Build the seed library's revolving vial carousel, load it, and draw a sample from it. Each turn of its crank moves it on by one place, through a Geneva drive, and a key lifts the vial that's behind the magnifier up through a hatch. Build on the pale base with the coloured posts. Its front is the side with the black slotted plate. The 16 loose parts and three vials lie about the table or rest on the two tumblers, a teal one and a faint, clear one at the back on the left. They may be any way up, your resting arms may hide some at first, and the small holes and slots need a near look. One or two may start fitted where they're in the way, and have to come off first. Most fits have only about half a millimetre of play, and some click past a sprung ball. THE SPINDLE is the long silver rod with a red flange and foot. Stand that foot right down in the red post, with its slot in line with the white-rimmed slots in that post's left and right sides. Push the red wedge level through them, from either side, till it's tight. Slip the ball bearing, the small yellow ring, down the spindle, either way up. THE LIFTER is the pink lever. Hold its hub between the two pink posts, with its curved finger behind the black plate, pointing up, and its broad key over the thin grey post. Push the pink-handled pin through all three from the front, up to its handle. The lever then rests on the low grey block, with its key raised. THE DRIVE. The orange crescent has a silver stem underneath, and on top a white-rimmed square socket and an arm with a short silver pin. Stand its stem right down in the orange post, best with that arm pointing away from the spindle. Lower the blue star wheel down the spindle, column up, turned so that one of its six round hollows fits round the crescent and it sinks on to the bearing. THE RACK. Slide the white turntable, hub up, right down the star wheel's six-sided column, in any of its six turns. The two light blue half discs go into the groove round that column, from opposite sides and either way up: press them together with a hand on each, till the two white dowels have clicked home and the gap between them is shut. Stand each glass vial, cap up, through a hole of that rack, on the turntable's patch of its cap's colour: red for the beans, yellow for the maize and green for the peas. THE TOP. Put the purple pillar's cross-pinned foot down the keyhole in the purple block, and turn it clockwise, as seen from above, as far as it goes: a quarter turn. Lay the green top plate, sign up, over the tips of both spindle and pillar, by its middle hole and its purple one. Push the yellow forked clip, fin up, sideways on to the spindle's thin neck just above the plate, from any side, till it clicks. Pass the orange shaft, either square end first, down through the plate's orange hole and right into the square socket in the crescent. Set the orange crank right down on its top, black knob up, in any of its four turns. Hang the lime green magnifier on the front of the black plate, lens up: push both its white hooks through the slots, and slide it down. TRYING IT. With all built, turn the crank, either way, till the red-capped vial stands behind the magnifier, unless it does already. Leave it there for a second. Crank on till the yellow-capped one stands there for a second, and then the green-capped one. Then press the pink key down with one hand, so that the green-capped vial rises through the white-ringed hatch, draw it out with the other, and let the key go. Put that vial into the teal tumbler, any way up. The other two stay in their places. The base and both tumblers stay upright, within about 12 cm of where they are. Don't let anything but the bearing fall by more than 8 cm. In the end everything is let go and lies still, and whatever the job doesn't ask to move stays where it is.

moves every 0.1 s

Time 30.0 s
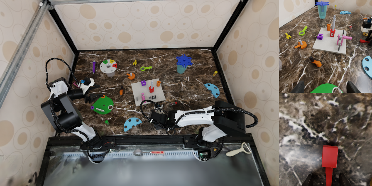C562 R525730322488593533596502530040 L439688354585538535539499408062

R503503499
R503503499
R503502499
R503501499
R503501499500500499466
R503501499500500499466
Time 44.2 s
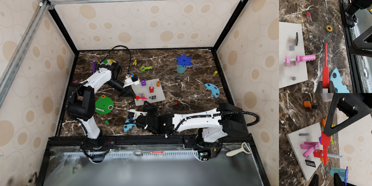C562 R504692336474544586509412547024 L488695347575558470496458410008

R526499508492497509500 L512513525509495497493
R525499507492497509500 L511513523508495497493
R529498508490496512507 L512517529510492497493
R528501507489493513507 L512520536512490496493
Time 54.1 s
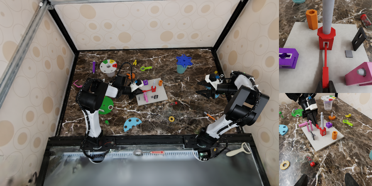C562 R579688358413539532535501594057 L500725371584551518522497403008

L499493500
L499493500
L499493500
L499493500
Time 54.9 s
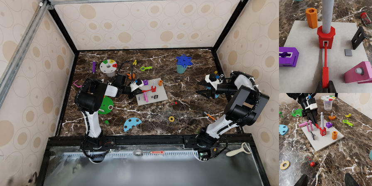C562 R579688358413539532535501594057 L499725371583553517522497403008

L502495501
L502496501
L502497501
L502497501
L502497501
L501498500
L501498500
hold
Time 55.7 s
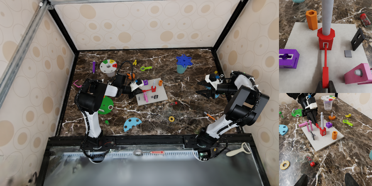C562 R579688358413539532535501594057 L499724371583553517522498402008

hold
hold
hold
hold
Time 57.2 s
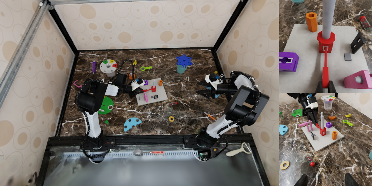C562 R579688358413539532535501594057 L501723372583553516522496403008

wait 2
L503500500
L505500501
L508500502499501499493
L511500503
L513500504
L515500504500502498493
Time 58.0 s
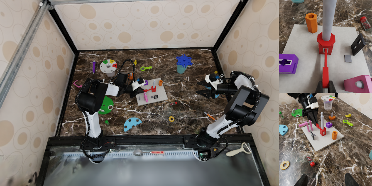C562 R579688358413539532535501594057 L502723372583553516522495403008

L515500504500502497493
L515500504499502497493
L513500504500502497493
L511500503500502498493
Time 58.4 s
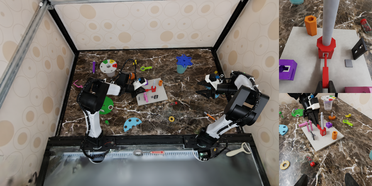C562 R579688358413539532535501594057 L504723372583553516522494403008

L508500502
L508500502
L508500502
L507500502
L506500502
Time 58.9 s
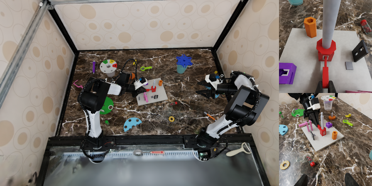C562 R579688358413539532535501594057 L506723373584553515521494402008

L503500501
hold
hold
hold
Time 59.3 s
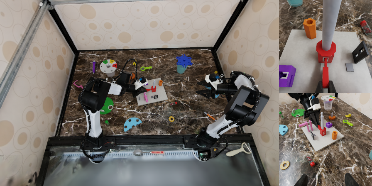C562 R579688358413539532535501594057 L506723373584552515520495402008

hold
L500499500500500499514
L500499500500500499509
L499500500500500500506
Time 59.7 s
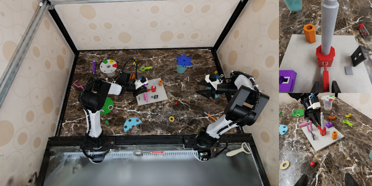C562 R579688358413539532535501594057 L507721373586549514518496402018

L496506499498499502500
L495509498497498503500
L495509498497498504500
L495508498497498504500
L492510498498498503500
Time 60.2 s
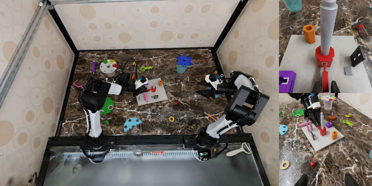C562 R579688358413539532535501594057 L507721373586549513518495402017

L490509498499498503500
L489509497
L489509497
L488510497
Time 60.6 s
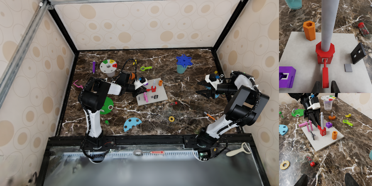C562 R579688358413539532535501594057 L506722373586550514519494402017

L488509496
L489509495
L492507496
L494505497
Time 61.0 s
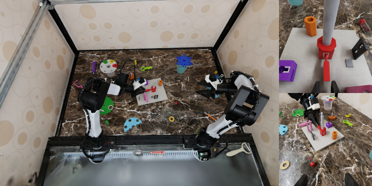C562 R579688358413539532535501594057 L504724373585551514520494402017

L495504497
L496504496
L496504496
L496503497
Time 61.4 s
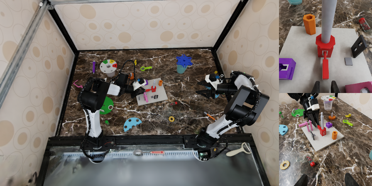C562 R579688358413539532535501594057 L503724372585551514520494402017

L498501499
hold
hold
L500499499500500500484
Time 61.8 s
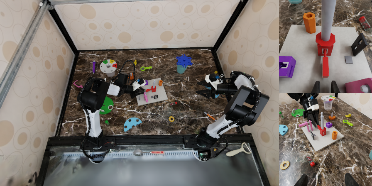C562 R579688358413539532535501594057 L503725372585551514520495402017

L500499499500500500484
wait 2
L501498501
hold
L503498501
L505498501
L507498502
L507498503
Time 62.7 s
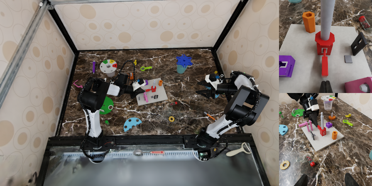C562 R579688358413539532535501594057 L503725372584552514520494402000

L509498504
L510498505
L508498506
L507498507
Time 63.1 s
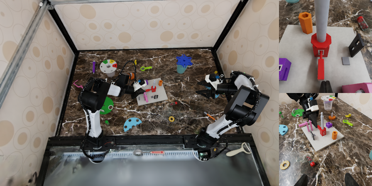C562 R579688358413539532535501594057 L504725371585552513519494402000

L506497508
L506497508
L505497508
L505497508
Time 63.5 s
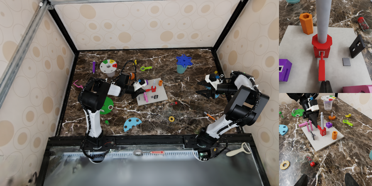C562 R579688358413539532535501594057 L505725371584552514519494402000

L504498507
L503500504
L502502502
L502501502
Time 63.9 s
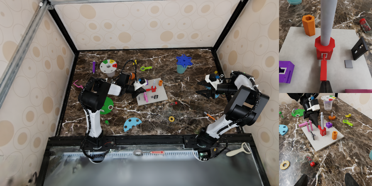C562 R579688358413539532535501594057 L505725372584552514520494402000

L502500502
L500500500500500500500
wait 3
R494507493500496496500 L490496498
R487514486500492492500 L480493497
R484519481500489488500 L468486493500499500514
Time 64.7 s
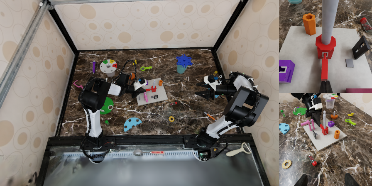C562 R577689356413541528532501595057 L504725373584552515521494402002

R483521480500488486500 L459479488500499499507
R487522482500489486500 L455474481
R493518488500492489500 L468481479498503498500
R493518489500493489505 L469486474496503498511
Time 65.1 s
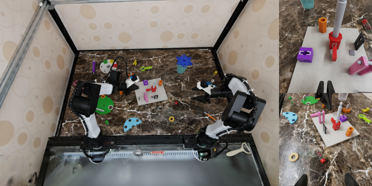C562 R572693350416550519521498598058 L492716375584550521525499403007

R492519488500492488505 L466489470495502497511
R488521484499491487500 L459486468495500497506
R492518488499493489500 L466485472497501496500
R493518489499493489500 L469484471497501496512
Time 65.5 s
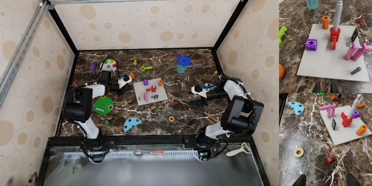C562 R568698345419558511511496599061 L481711372583549525528501404018

R493519489499493488500 L468486469496502496512
R490521486499492487500 L462484467495500495506
R493518489500494489500 L470487469496501495500
R494518490500494489500 L473487467495502494511
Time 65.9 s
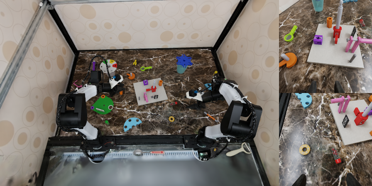C562 R564702340424565504502496600061 L470705370583547530532503405029

R493519490500494488500 L473487465495502494511
R491521488499492487500 L467484465495501493506
R494517492500494489500 L474483470496501493500
R495518493500495488500 L477479471497502493512
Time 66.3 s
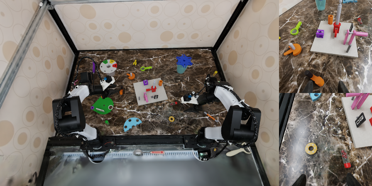C562 R560706335431572497492497600061 L459702365582547532535502406040

R493519491500494488500 L476476471498502492512
R491520488500493487500 L471473470498501491506
R494517493501495489500 L479476471498501491500
R496516495501496489500 L486478471497502490508
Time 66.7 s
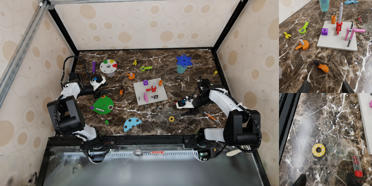C562 R556710330439578490482499598061 L448696363582545536537506407050

R496515497502497490500 L491482471495502490508
R495515497501497490500 L491482475495501489500
R497513498502498492500 L492484477495500489500
R498511500502498493500 L497485478495500489500
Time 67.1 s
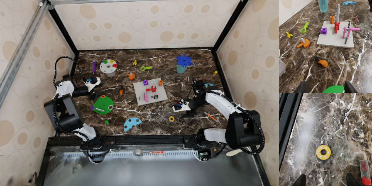C562 R554714327445582486477501597061 L442694360582545535536507407056

R500509502502500494500 L502487481495500489500
R499507503502499495500 L503487483495499489500
R499507503502500495500 L501487485495499489500
R499508502502499495500 L499486485495498489500
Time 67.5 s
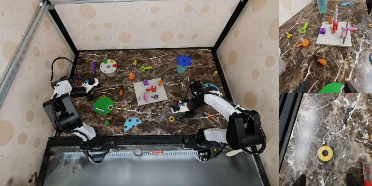C562 R553715326448584485475501597061 L440693358583544535536507407056

R499508501502499495500 L499486486495498489500
R499508501502499495500 L500486485495498489500
R499507503502499496500 L502486486494498489500
R500505504502500497500 L505488487494498489500
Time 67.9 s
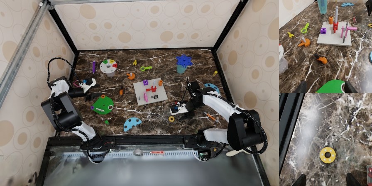C562 R552716325451586484473502596061 L438691357583543535536508407056

R501505505502501498500 L507489488494498489500
R501504505 L507490489494498489500
R501504505 L507490489494497490500
R501504505 L507490489494497490500
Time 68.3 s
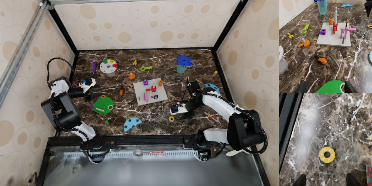C562 R553716325451586485473502596061 L438691357584542536536507407056

R501504504 L506491490494498490500
R500503502 L507493490494498492500
R500502501 L506496491494499494500
L505499493495500496500
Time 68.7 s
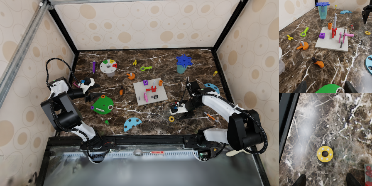C562 R553717326452587486474501596061 L439689356586537536538502408056

L503499495497500498500
L501500497
hold
hold
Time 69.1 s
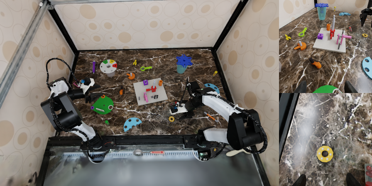C562 R553717326452587486474501596061 L440689354586536535538499408056

hold
hold
R494511497500504499500
R490519495500508499500
R490519496501509499500
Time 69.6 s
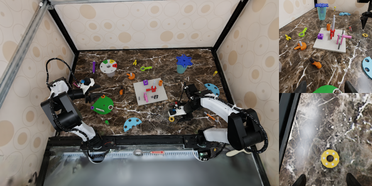C562 R551722322454587484476505597061 L440689354586536535538499408056

R490515504503508500500
R489511511506507501500
R489511510505505501500
R491510508504504501500
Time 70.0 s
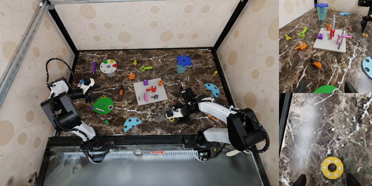C562 R549726322454588487481504598061 L440689354586536535538499408056

R492508508503503501500
R492507508503502501500
R492506507503502501500
R494504506503501501500
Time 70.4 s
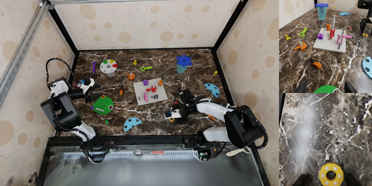C562 R547729322454588488482504598061 L440688354586536535538499408056

R495505506503501501500
R496506506
R496505504
R497503504
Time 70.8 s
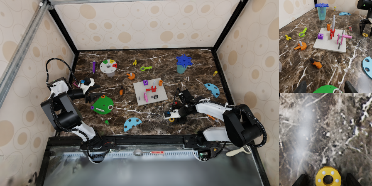C562 R546730323453587490483502598061 L439688355586536535538499408056

R499503502
R500503501
R501502501
R501502501
R501503501
R501502500
R501502500
R501502500
R501501501
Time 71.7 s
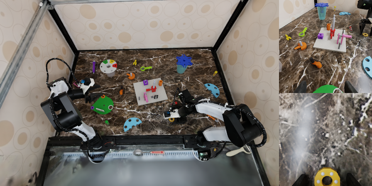C562 R546730323452587491483501598061 L439689355586537535538499408056

R501501501500500500460
R501501501500500500460
R501501500500500499460
R502502499500500499465
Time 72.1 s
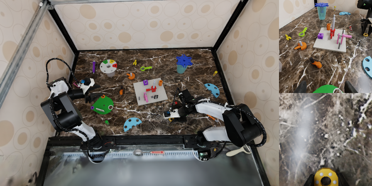C562 R545730324452587491483501599036 L439689354586537535538499408056

R502501499500500499465
R502501499500500499465
R502501500
R502502499
R502501499
R501501499
R501501499
R502501499
R502501499
R502501499
R501488500
R501474501
R493461516
R481449534
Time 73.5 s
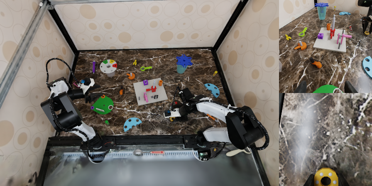C562 R546725325455589490483502599036 L439689354586537535538499408056

R472445549502499503490
R470447551500499503490
R470449549499499503490
R470448547499498503490
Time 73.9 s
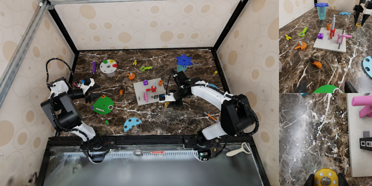C562 R537710344454588492483500599036 L439689354586537535538499408056

R470447546499498503490
R470447546498498503490
R470447545498498503490
R471447543498498503490
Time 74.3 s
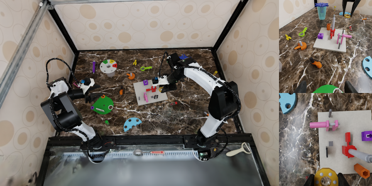C562 R528698360454588493483499599036 L439689354586537535538499408056

R473449538497498503490
R474451533497497503490
R481472519496497503490
R488490505496497503490
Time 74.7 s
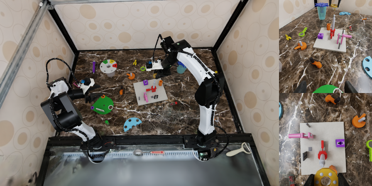C562 R520686378453588494483498598036 L439689354586537535538499408056

R494502494495497502490
R492500496497498504490
R491500499499498505490
R491500499500498505490
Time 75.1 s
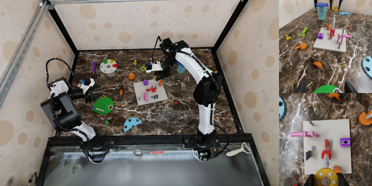C562 R521689376455589489482503598036 L439689354586537535538499408056

R491500499501498505490
R491500500502498506490
R490499501502498506490
R490494502503498506490
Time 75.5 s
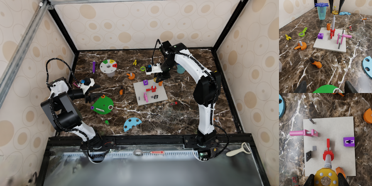C562 R521694376456589488482505598036 L439689354586537535538499408056

R490489502503498507490
R490488501503498507490
R491489500502498506490
R491488500502498506490
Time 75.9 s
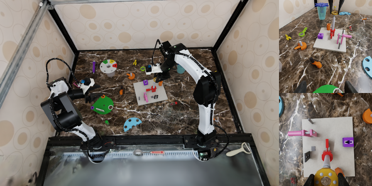C562 R521694376456589488482504598036 L439689354586537535538499408056

R491487500503498506490
R491487500503498506490
R493488500502498505490
R495489500502499504490
